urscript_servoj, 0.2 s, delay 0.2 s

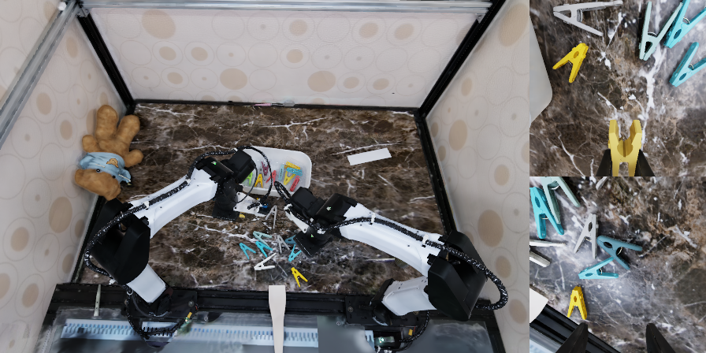R joints 51 83 56 -58 0 11, 161 -105 96, 5 8 -100, 65 -76 -3, 51. L joints -37 94 69 -59 0 62, 247 118 107, 8 -6 -99, -98 16 -9, 16. Camera -126 17 961, 50 1 -87, 3 -100 0
servoj([0.8913, 1.4472, 0.9816, -1.0048, -0.0054, 0.1837]) # right
rq_move(114) # right
servoj([-0.6518, 1.6393, 1.2040, -1.0343, 0.0028, 1.0896]) # left
rq_move(211) # left

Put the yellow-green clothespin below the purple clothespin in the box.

servoj([1.1635, 1.5259, 0.8984, -0.9323, -0.0020, 0.7034]) # right
rq_move(107) # right
servoj([-0.4879, 2.0265, 1.7284, -1.0573, 0.0570, 1.0178]) # left
rq_move(255) # left
